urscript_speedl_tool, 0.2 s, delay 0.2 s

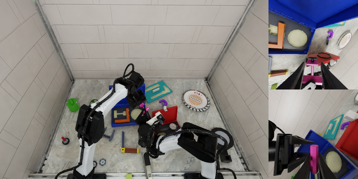R 69 725 452, 8 3 100, 56 83 -7, 18. L 46 725 507, 41 90 15, 80 -44 41, 41. Camera 886, 1 76 65, 100 -1 0

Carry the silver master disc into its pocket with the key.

speedl(in_tool([0.000, 0.000, 0.000, 0.00, 0.00, 0.00]), a=5) # right
rq_move(224) # right
speedl(in_tool([-0.006, 0.008, -0.051, 0.01, 0.00, 0.00]), a=5) # left
rq_move(138) # left
